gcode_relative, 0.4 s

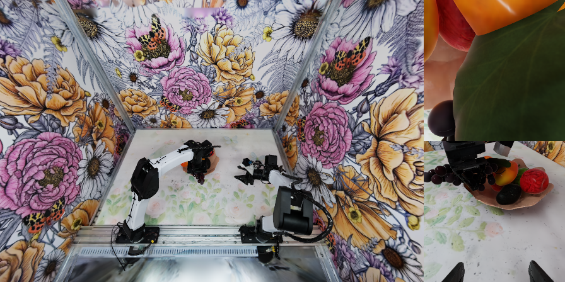R 283 -208 128, 33 85 -42, 93 -37 -1, 63. L 307 21 85, 4 1 -100, 2 -100 -1, 62. Camera -131 -58 889, 65 0 -76, 0 -100 0

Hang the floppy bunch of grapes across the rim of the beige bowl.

T1 G91 G1 X0.0 Y0.0 Z0.0 A0.0 B0.0 C0.0 S63.8
T2 G91 G1 X0.7 Y0.7 Z-1.2 A0.2 B0.1 C0.0 S27.9
